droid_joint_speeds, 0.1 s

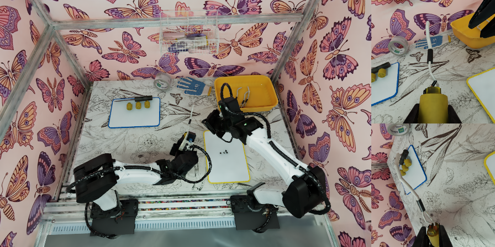R joints 27 72 60 -33 -14 70, 301 -102 213, 49 52 -70, -40 -58 -71, 14. L joints -72 93 45 18 -56 -9, 257 -18 158, 94 -19 -29, -27 -92 -27, 31. Camera -150 -9 974, 51 -1 -86, -4 -100 -1

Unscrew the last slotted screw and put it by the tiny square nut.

[0.10, 0.25, 0.39, -0.50, 0.19, 0.21, 0.84, -0.05, 0.22, 0.01, 0.31, -0.17, 0.75, 1.00]
